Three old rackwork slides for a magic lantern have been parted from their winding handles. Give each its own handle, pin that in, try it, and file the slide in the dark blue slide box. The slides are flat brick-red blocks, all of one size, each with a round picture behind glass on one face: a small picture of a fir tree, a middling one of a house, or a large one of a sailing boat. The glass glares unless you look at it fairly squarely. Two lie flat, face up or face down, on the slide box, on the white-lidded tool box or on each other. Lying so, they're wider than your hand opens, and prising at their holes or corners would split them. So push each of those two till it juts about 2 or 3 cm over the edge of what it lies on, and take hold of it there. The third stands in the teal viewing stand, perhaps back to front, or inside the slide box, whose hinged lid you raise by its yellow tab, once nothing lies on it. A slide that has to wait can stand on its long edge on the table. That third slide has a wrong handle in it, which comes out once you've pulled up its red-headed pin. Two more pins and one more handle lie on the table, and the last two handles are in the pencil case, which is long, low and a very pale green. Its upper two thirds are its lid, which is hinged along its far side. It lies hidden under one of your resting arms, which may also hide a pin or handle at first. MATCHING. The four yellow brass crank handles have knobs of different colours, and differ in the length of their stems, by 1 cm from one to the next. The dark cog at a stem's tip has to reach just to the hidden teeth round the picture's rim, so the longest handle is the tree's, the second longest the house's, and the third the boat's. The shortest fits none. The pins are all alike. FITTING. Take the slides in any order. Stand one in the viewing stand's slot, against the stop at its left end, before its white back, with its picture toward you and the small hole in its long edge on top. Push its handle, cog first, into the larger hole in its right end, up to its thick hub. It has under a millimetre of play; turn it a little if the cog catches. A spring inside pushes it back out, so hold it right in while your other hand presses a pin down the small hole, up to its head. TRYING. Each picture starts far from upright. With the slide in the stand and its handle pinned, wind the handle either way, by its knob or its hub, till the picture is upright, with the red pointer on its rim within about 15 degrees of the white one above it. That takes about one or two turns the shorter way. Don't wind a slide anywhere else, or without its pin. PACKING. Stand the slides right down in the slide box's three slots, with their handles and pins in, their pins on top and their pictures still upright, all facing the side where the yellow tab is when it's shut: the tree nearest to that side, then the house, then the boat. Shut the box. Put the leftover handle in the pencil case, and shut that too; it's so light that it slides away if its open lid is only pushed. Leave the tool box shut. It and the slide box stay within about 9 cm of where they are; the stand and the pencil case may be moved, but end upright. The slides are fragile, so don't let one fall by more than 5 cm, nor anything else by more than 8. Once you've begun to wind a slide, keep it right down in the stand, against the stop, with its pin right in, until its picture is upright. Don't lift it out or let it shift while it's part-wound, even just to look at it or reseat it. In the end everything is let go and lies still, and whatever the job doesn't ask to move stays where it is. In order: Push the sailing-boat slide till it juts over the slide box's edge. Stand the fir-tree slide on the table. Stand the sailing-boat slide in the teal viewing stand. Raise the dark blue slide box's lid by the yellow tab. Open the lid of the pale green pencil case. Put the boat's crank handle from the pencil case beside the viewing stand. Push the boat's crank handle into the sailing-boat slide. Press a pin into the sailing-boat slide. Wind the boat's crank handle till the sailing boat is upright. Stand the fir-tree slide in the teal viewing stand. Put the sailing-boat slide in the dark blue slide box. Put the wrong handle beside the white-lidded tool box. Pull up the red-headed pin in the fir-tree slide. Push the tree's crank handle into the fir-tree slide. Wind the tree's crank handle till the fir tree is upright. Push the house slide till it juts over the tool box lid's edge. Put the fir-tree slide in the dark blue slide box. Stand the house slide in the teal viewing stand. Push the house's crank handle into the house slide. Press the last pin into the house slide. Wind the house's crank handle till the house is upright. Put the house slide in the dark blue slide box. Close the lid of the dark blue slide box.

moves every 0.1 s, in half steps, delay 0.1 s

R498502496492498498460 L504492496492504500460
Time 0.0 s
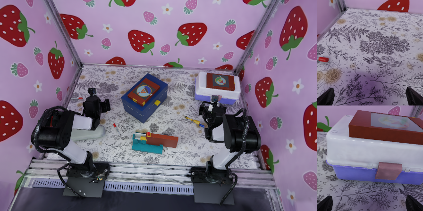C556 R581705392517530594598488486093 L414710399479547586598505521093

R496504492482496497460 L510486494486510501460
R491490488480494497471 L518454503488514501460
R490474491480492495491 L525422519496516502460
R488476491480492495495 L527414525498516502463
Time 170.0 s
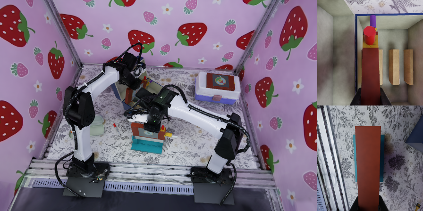C556 R493681339477597503516501599020 L473691412525590537579503439020

L498478492514500497490
L500474492514500497490
L501472490516500495490
L502470492516500495490
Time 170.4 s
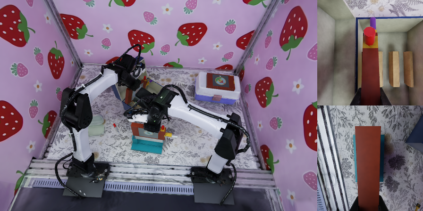C556 R493681339477597503516501599020 L473691412527587541579504439020

L504470492516500493490
L504470494516502493490
L504470496516502493490
L504472496516502493490
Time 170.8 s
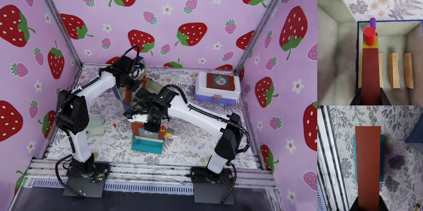C556 R493681339477597503516501599020 L473689411530584546579505439020

L504474496514500493490
L504474496512500495490
L504476498510500495490
L504484500508502496490
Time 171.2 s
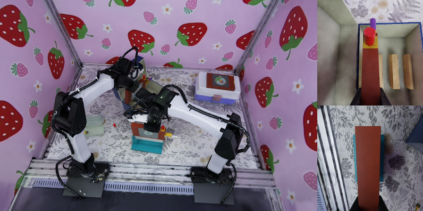C556 R493681339477597503516501599020 L472688410531581549579506440020

L506488500510502494490
L504494500510502494490
L504500498508502494490
L502504496506502496490
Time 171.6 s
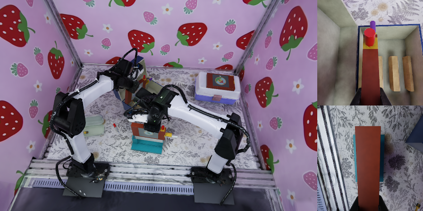C556 R493681339477597503516501599020 L473689410533579552579507440020

L500508494
L498516492500502496490
L496522492498502494490
L496528492496502494490
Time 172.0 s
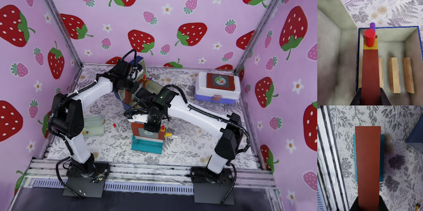C556 R493681339477597503516501599020 L473688410535577554579507440020

L494536492494500494490
L496538492492500498490
L494544492490500499490
L492550490490500501490
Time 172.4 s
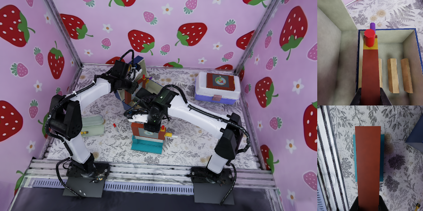C556 R493681339477597503516500599020 L472688410538575555579505439020

L490552491490500501490
L492554490488498503490
L492556492488498505490
L492556492488498507490
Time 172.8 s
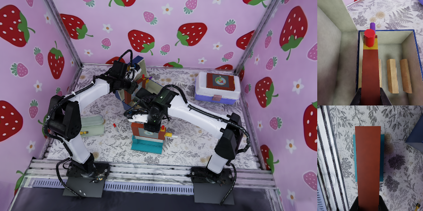C556 R493681339477597503516500599020 L472687410539574555579503439020

L492556492488498507490
L494556492488498507490
L494556492488498507490
L492556492488498507490
L492556492488498507490
L494544492490498506490
L494532492494498506490
L496522494496498506490
L498510494500498506490
L500498494502498504490
L502488494504498504490
L504478494506500504490
L504468494510500501490
L504468496508500502490
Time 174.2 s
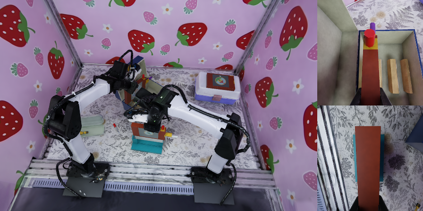C556 R493681339477597503516500599020 L472687410539574555579504439020

L502468496508500502490
L506466500510500499490
L508466504510500497490
L510466505510500497490
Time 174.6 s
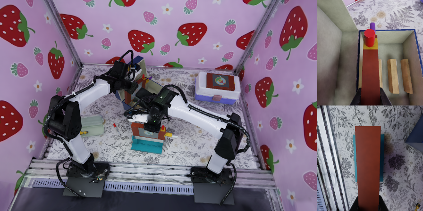C556 R493681339477597503516500599020 L472687410538574556580505440020

L512464509512500497490
L512464509512500497490
L510464509512500497490
L510464509512500497490
L510464509512500497490
L510464509512500497490
L510464509510500497490
L510464509510500497490
L510464509512500497490
L510466509510500495490
L509466512510500495490
L509466512510500495490
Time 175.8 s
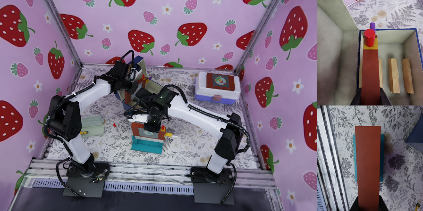C556 R493681339477597503516500599020 L472687409536575556580506440020

L509466512512500493490
L511466513512502493490
L511468513512502493490
L511470513512502493490
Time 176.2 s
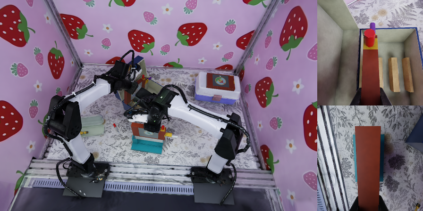C556 R493681339477597503516500599020 L472687409536575556580507440020

L508474510510502494490
L506480506508502496490
L504486502504502496490
L504488500
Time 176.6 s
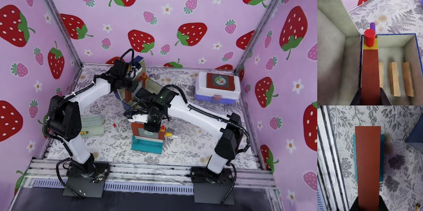C556 R493681339477597503516500599020 L473685411537572558580507440020

L502492500
L502496498
hold
hold
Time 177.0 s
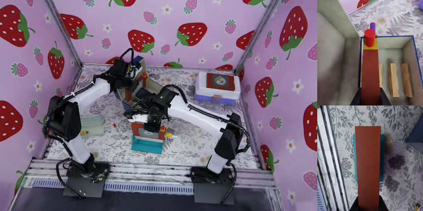C556 R493681339477597503516500599020 L473684411538571559580507440020

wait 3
L502502504
L506502508502500498490
L508508510
L508516508
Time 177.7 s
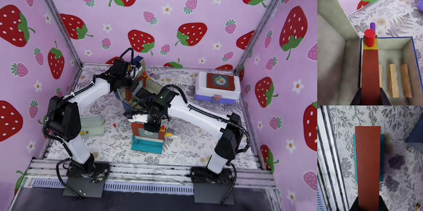C556 R493681339477597503516500599020 L473683411539571559580507440020

L506526506
L504538502
L502548500
L500560496492500502490
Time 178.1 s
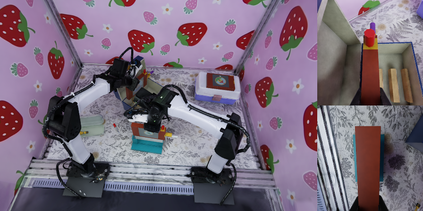C556 R493681339477597503516500599020 L474681413540568562580508440020

L498568494490500503490
L498572492490500503490
L498572494490500503490
L498572494488500503490
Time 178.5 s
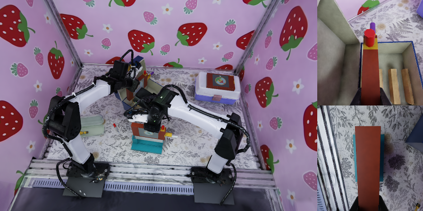C556 R493681339477597503516500599020 L474684413541567562579507440020

L498566494488500505490
L498560494490500505490
L498560494488500505490
L496560492488500505490
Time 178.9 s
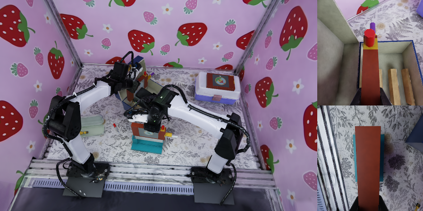C556 R493681339477597503516500599020 L475685413542567562579507439020

L496558492488500505490
L495560490486500505490
L491554488486500503490
L489538487490500501490
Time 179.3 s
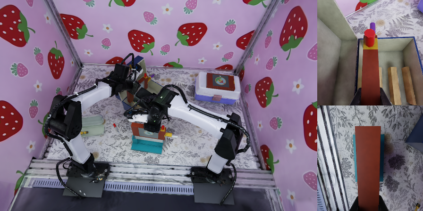C556 R493681339477597503516500599020 L475689412541569560579506439020

L487520489494500498490
L486512491
L482506493496498498490
L486500497
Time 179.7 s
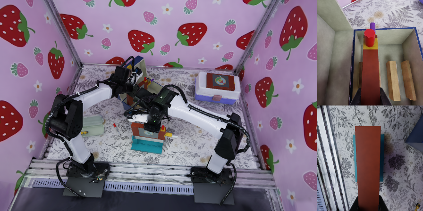C556 R493681339477597503516500599020 L474694410541571557578504438020

L488496497
L490496497
L492496496
L490496497
L490496497
L492496496
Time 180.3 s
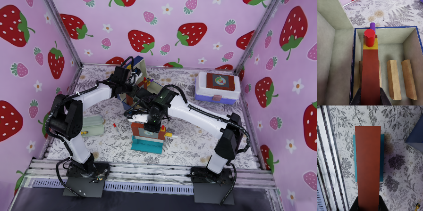C556 R493681339477597503516500599020 L473694410542571557579503438020

L494494496
L498492496
L498494498
hold
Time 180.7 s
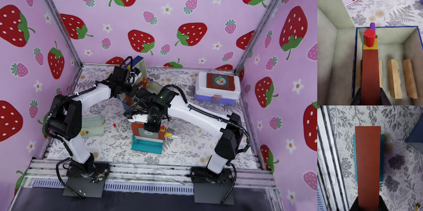C556 R493681339477597503516500599020 L472693410542571557579503439020

L500504498
L500504498
L500504498
L500504498
L500504498
L500504498
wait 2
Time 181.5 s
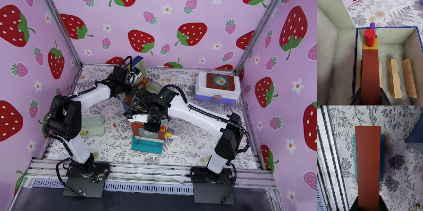C556 R493681339477597503516500599020 L472693410542571557579503439020

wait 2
L500506500502498500490
L498508502
L498512502
L498512502502496502490
L498516502
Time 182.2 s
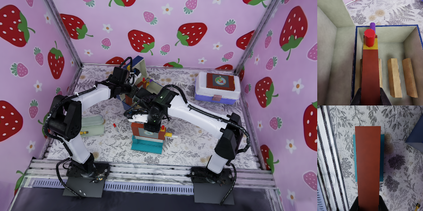C556 R493681339477597503516500599020 L472694409542571557579503439020

L498520502
L498518502
L498520502
L498524502
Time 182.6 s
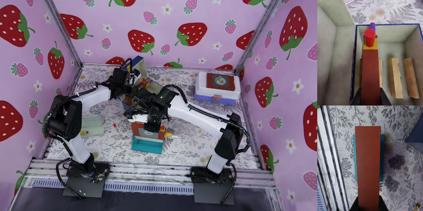C556 R493681339477597503516500599020 L472695409542570558579503439020

L498524504
L498528504
L500532504
L500534504
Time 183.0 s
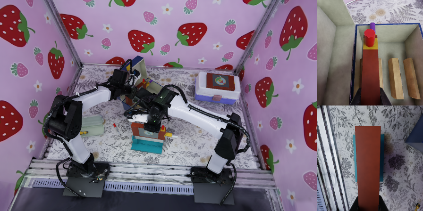C556 R493681339477597503516500599020 L472696409542570558579503439020

L500538504
L500542504498498502490
L500542504
L500544502
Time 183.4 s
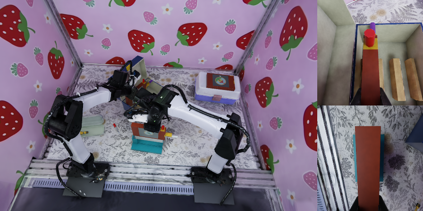C556 R493681339477597503516500599020 L472698410542569559579504439020

L500544502
L502542500
L502538500
L502534500
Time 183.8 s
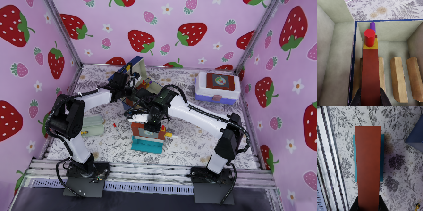C556 R493681339477597503516500599020 L472700410542569559579504439020

L502530500
L502530500
L502524500
L500512500
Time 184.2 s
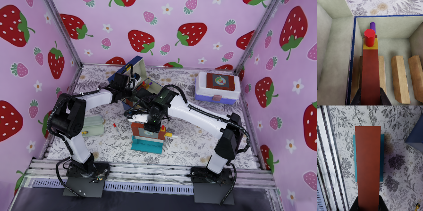C556 R493681339477597503516500599020 L472703410541570559580504440020

L500504502
L500504502
L500504500
L500504500
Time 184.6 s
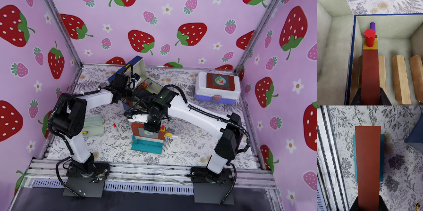C556 R493681339477597503516500599020 L472703410541570559580504440020

L500504500
hold
hold
L498504500
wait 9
R502506498
R502510496
R502516496498498498490
R504518496
R502514496
R502512496
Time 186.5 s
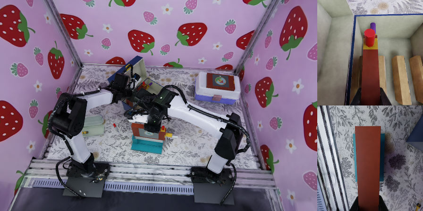C556 R493682339478597503516501599020 L472704410541570559580504440020

R500510496
R500508498
R500508496
R500506496
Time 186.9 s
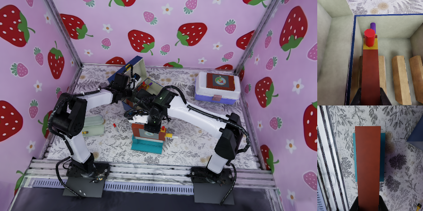C556 R493683339478598503516501599020 L472704410541570559580504440020

hold
hold
hold
hold
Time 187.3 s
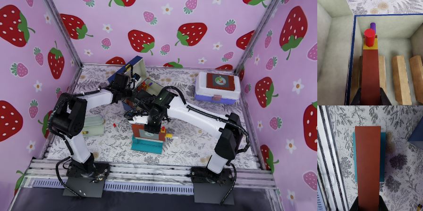C556 R493684339478598503516501599020 L472704410541570559580504440020

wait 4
R500504498
R498508500
R498512500
R496512502502500504490
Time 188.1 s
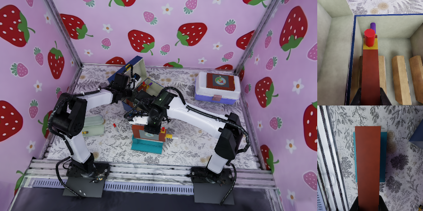C556 R493685338478598502515502599020 L472704410541570559580504440020

R494518502
R494520502
R490522505504500506490
R488530505504500506490
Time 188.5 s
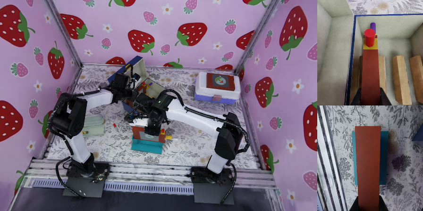C556 R493690338479598502515502599020 L472704410541570559580504440020

R488534505
R488532505
R488520505
R488518505
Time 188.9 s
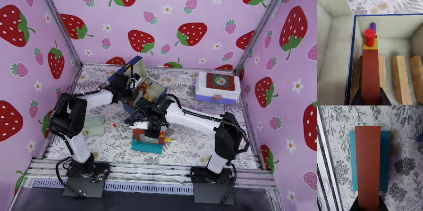C556 R493696338478598502515501599020 L472704410541570559580504440020

R490516505502500502490
R490518505
R490512505
R492516502
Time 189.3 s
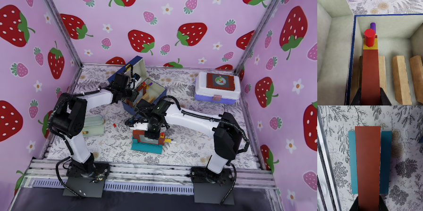C556 R493698338478597503515501599020 L472704410541570559580504440020

R494520502
R496522502
R496522502500502500490
R496514502
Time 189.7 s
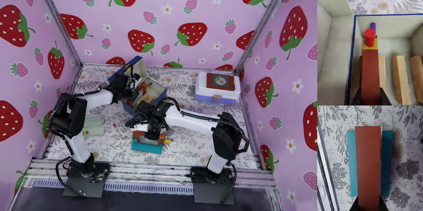C556 R493701338478597503515500599020 L472704410541570559580504440020

R496510502
R496508502
R496508502
R496508502
R496508502
R496506502
R496506502
R496506502
R498504502
R498504502
R498504502
R498504502
R498504502
R498504502
R498504502500500500523
R498504502500500500523
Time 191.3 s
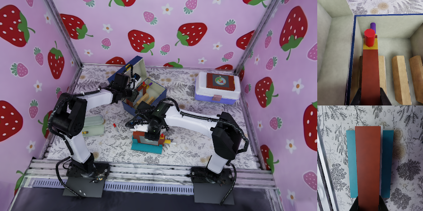C556 R492702338478597503515500599021 L472704410541570559580504440020

R498504502500500500520
R506500496
R512498493
R512498493
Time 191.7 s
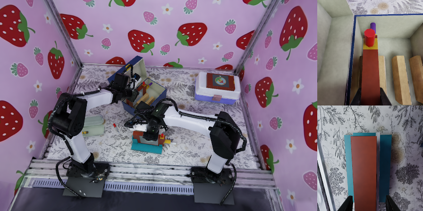C556 R491702339476597504515500599042 L472704410541570559580504440020

R516478491496500494500
R519460489496500494500
R516436493
R512422497
R510420495
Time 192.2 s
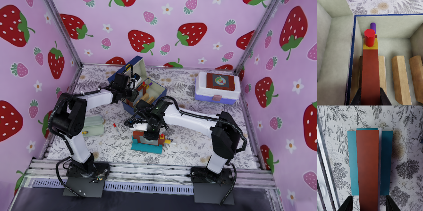C556 R492698338479598502515501599042 L472704410541570559580504440020

R510426495498498502500
R511448489494498504494
R509468488488498507494
R522486493482502509500
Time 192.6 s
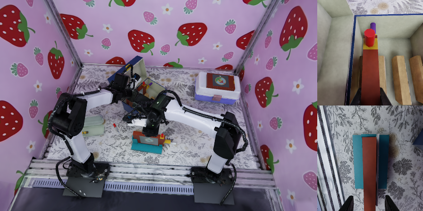C556 R491690338477597501515503599039 L472704410541570559580504440020

R528492505479506511500
R543486512471508516500
R553482509463506518500
R562470505459502524500
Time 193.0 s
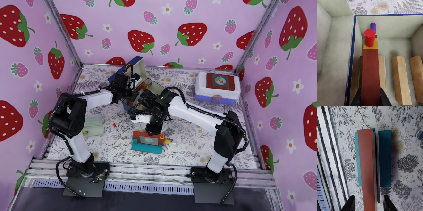C556 R495690340473596491520515597037 L472704410541570559580504440020

R570464500455498528500
R580466494456494534500
R583470488456492538500
R557478477469490530500
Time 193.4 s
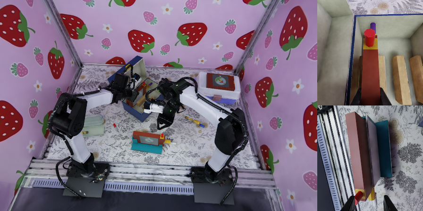C556 R507687346461588474524537590037 L472704410541570559580504440020

R548500468471488529500
R544522462472488531500
R544528466471490529500
R533538474475496527500
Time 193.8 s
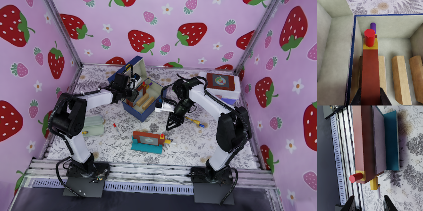C556 R516690344451578462517552584037 L472704410541570559580504440020

R515542473477498525500
R507546472477500523500
R503540480481502521500
R501524490489502517500
